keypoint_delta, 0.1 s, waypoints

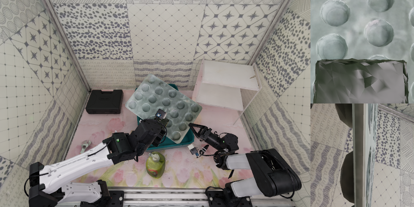R 187 675 411, -80 -12 59, -13 -92 -37, 5. L 13 588 358, 39 50 77, 83 17 -53, 51. Camera 884, 0 77 64, 100 0 0

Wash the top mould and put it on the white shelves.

R506496489494489492496500494 L503505507498494505505497499
